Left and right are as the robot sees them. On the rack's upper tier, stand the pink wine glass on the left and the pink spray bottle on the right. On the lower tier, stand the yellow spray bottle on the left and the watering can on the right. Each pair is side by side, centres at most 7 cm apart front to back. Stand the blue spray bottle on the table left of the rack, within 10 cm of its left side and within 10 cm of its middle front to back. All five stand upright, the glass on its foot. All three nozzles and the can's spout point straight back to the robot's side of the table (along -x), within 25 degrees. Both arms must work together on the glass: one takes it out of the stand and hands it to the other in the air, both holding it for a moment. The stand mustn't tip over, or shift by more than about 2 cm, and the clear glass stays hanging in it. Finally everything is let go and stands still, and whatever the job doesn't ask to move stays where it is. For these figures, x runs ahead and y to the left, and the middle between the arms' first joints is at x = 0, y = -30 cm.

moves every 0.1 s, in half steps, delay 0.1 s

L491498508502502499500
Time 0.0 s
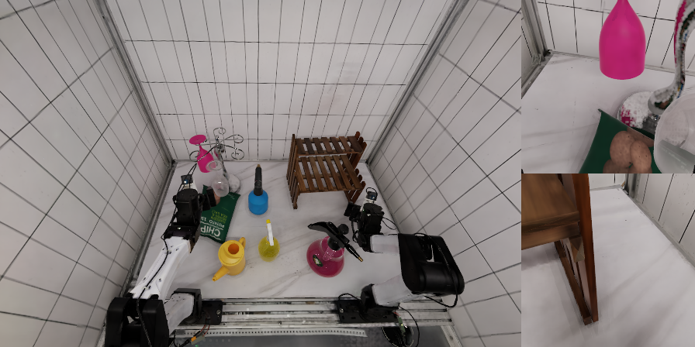C549 R620700383534541585593497465093 L444668378484538591598494520093

L482494516505506497500
L464492534511512495500
L456486550517518494500
L457484571524528493500
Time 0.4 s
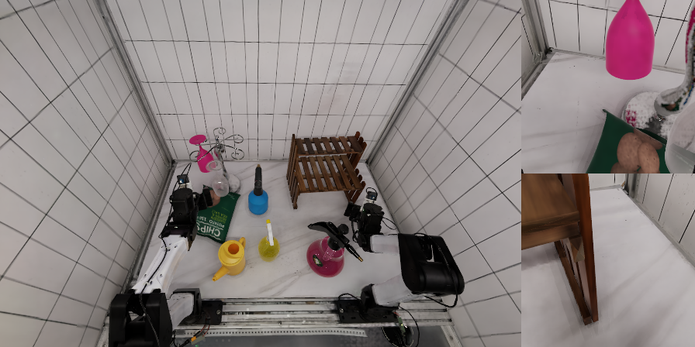C549 R620700383534541585593497465093 L439670379485538591598491520093

L465478585528538492500
L475476602535546493500
L483470614544552495500
L495478611548558494500
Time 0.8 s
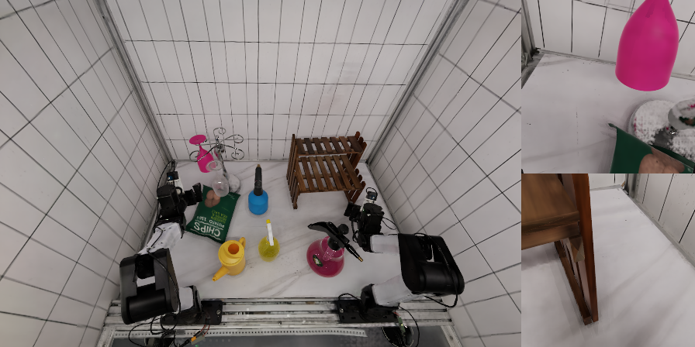C549 R620700383534541585593497465093 L429678391498536593598483509093

L502484599549562496500
L510490585552566497500
L515496575553568498500
L518502560551566499500
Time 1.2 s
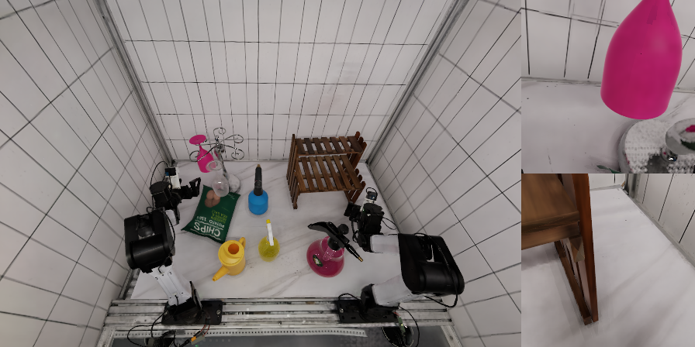C549 R620700383534541585593497465093 L426686407524522595595476481093

L520506544548562499500
L519502528542554500500
L516500518536548501500
L514494508530538503500
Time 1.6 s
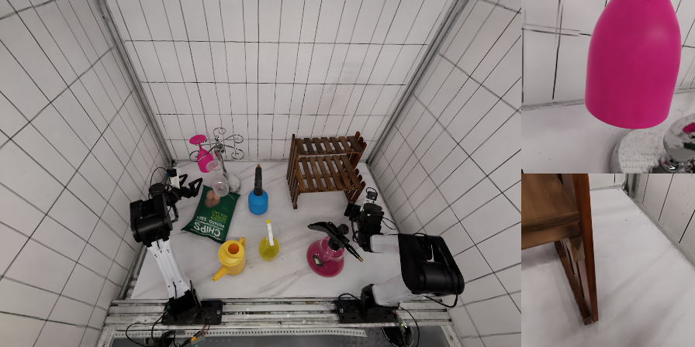C549 R620700383534541585593497465093 L427694415549504587585477453093

L509494504523530503500
L506494499515520502500
L502494496511512503500
L500494496507506503500
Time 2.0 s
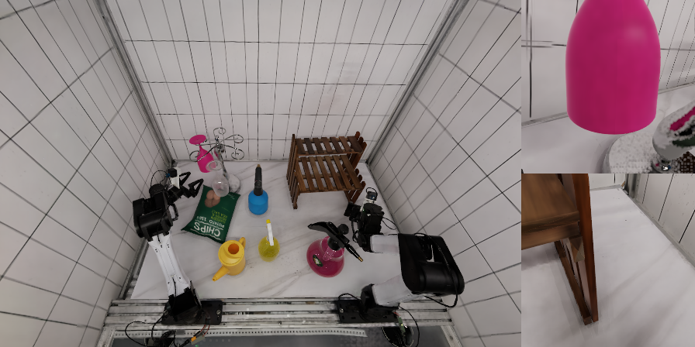C549 R620700383534541585593497465093 L429694417561496579578482440093

L496496498505504501500
L496500500
L494500501
L494502501
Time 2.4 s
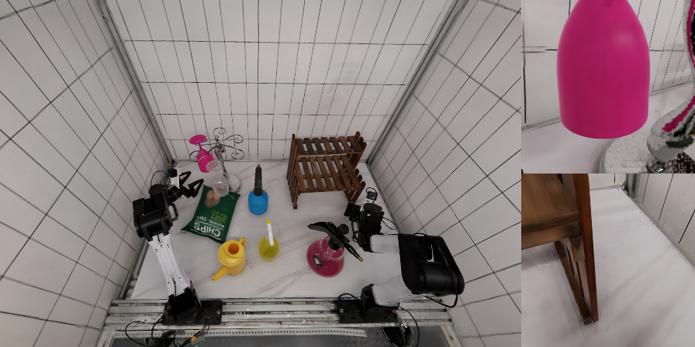C549 R620700383534541585593497465093 L429693416562495578577484438093

L496504500
hold
hold
hold
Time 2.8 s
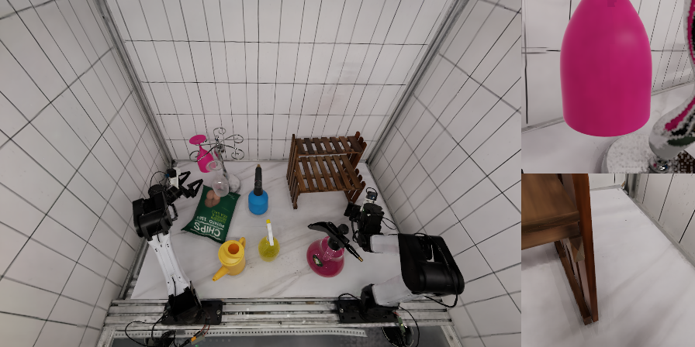C549 R620700383534541585593497465093 L428693416563494578576485437093

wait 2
L508496514
L517492527
L529490541
L537494550
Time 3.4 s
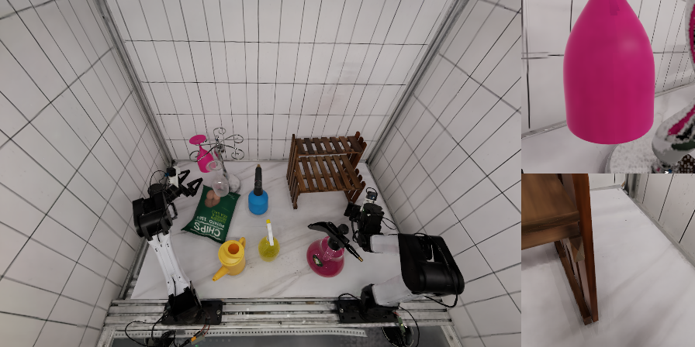C549 R620700383534541585593497465093 L428691418563493578576487437093

L545504555493496497500
L541510552492496498500
L526514538492494498500
L518512533493494500500
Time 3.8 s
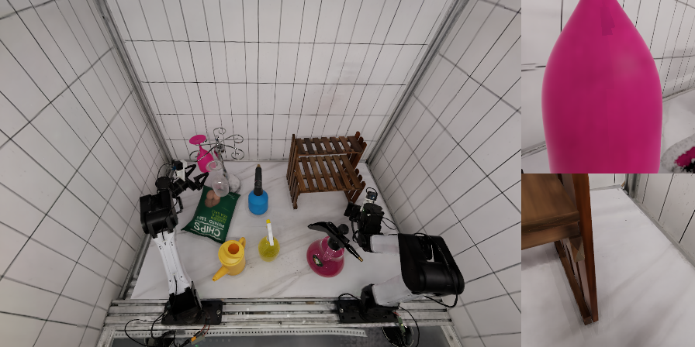C549 R620700383534541585593497465093 L435690425564493576575486436093

L516510530495494499500
L517510532496494500500
L522510529496496500500
L518510522
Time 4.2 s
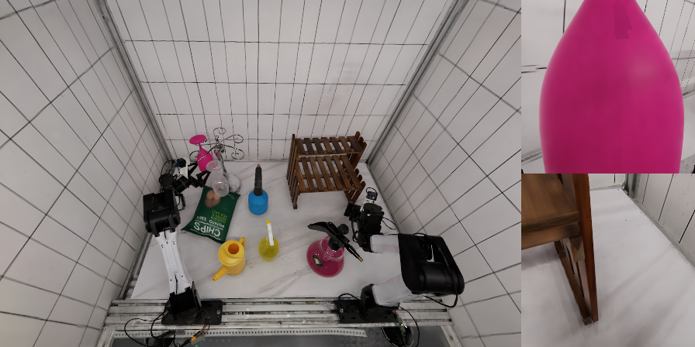C549 R620700383534541585593497465093 L437690429563493577576486437093

L514508519
L511508519
L514508519
L520508521
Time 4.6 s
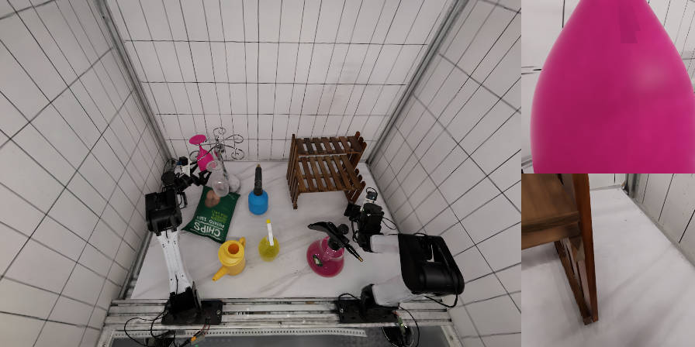C549 R620700383534541585593497465093 L438690431563494578576485437093

L518510517
L513510513
L508510509
L506508506
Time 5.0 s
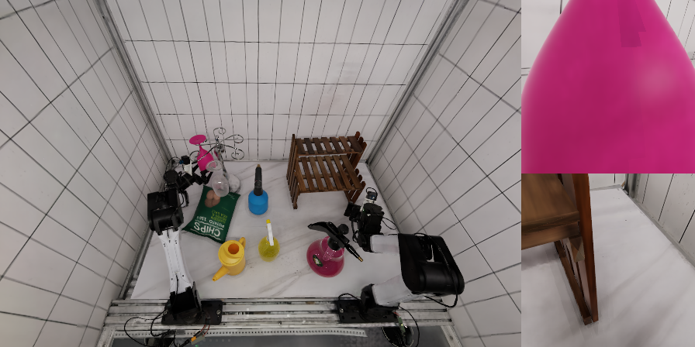C549 R620700383534541585593497465093 L440690433563494578576485437093

L506508506
L506506506
L505504504
hold
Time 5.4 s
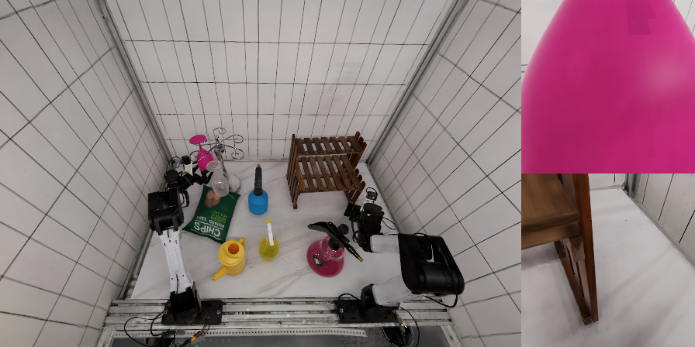C549 R620700383534541585593497465093 L440691434562495578577485438093

hold
hold
L499498498500500500460
L499498498502500499460
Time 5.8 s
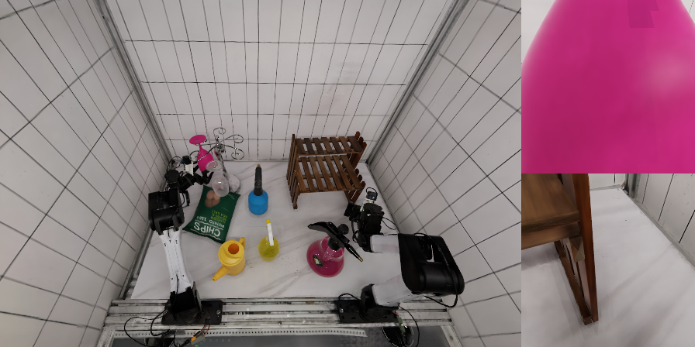C549 R620700383534541585593497465093 L441691434562495578577484438087

L500498500500500500460
L500498500500500500460
L500498500502500499460
hold
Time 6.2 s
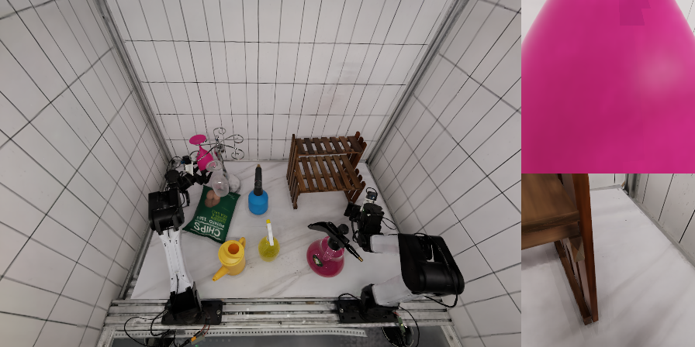C549 R620700383534541585593497465093 L441691434562495578577485438081

hold
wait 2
L498490501502500503490
L497482502504500507490
L494474501507502507490
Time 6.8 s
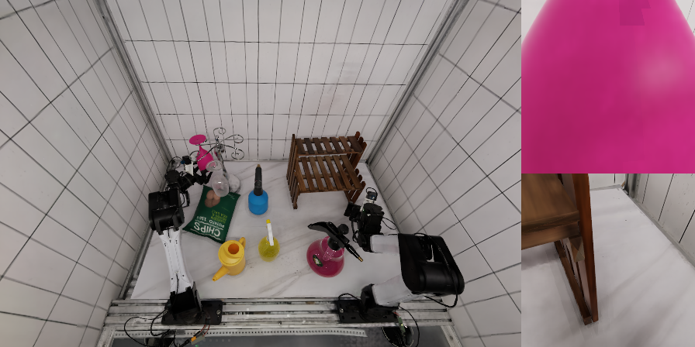C549 R620700383534541585593497465093 L441691434562495579577485438081

L490466499509502511490
L488464496510502513490
L489462493511502514490
L487458489514504515490
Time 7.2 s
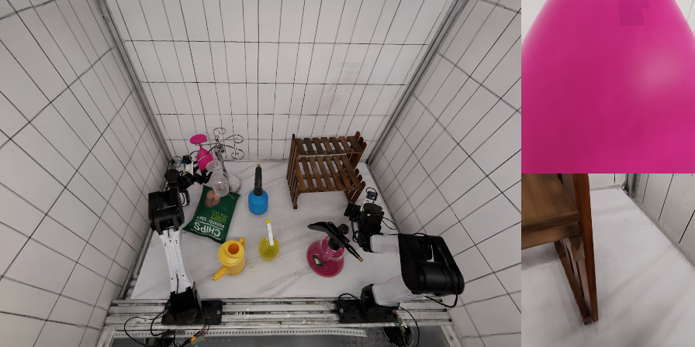C549 R620700383534541585593497465093 L440691435562496579578488438081

L485454488515504517490
L490454487517504516490
L494452487517506516490
L498452489515506512490
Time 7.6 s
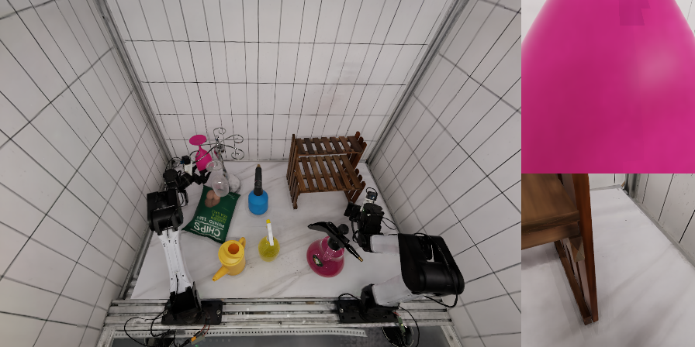C549 R620700383534541585593497465093 L439691434562496579578493438081

L500454488515506512490
L501454490513506511490
L503454489512506512490
L501454490512506512490
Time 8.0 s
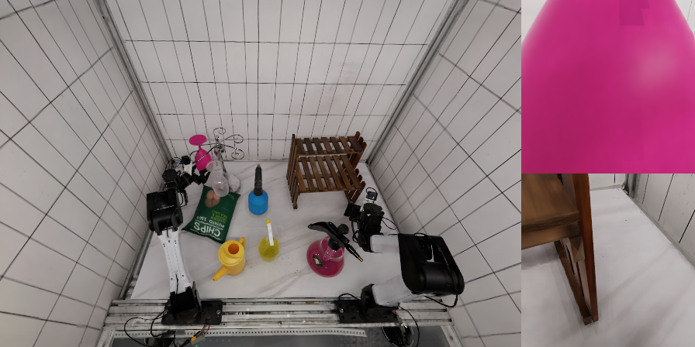C549 R620700383534541585593497465093 L438690434562496579578495438081

L503458489511506510490
L506462491510506505490
L505480497
hold
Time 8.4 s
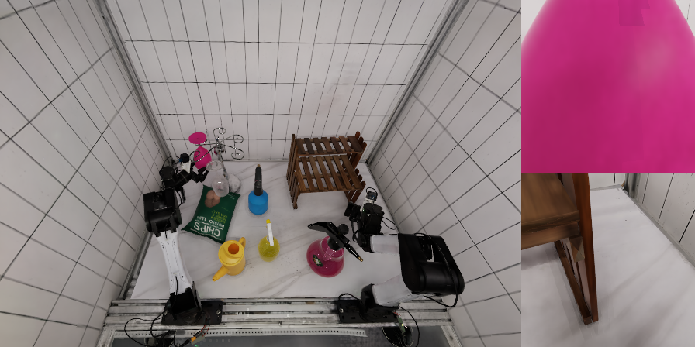C549 R620700383534541585593497465093 L438684433565494576576503435081

L498508504
L496508505496496498490
L495508503496496498490
L498508504
L497508502
L497508502
L497508502
L498508501
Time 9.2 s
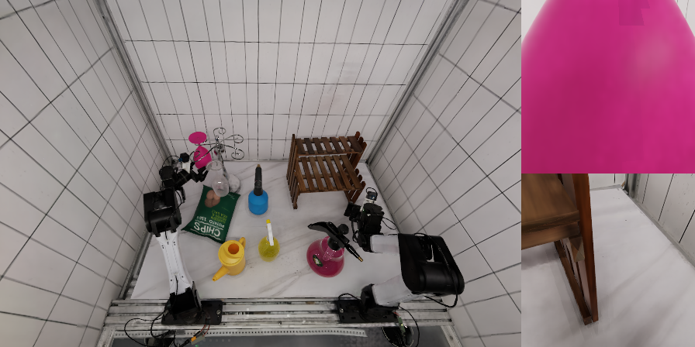C549 R620700383534541585593497465093 L438684433565494576576503435081

L500508500
L500508500
L500508500
L500508500
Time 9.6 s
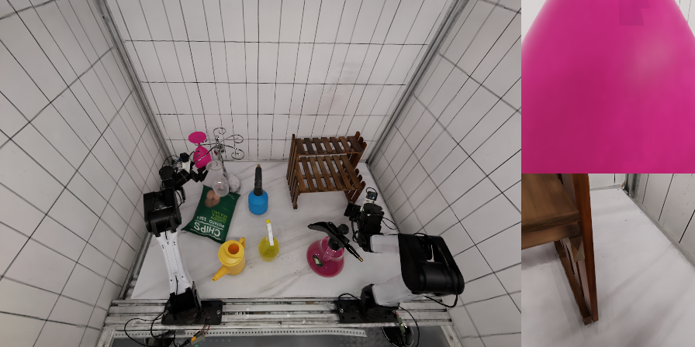C549 R620700383534541585593497465093 L438684433564494577577503436081

L502506499
L502506499
L502506499
hold
